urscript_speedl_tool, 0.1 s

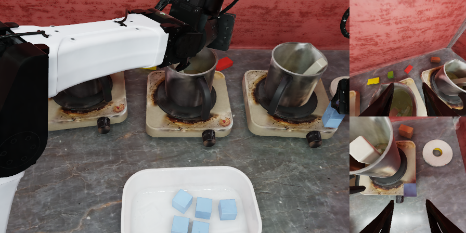R 375 466 463, 0 82 57, 100 2 -3, 55. L 88 363 587, 32 41 86, 94 -2 -34, 48. Camera 599, 2 74 67, 100 -2 0

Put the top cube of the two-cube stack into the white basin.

speedl(in_tool([0.000, 0.000, 0.000, 0.00, 0.00, 0.00]), a=5) # right
rq_move(98) # right
speedl(in_tool([0.004, 0.000, 0.003, 0.00, 0.00, 0.00]), a=5) # left
rq_move(119) # left
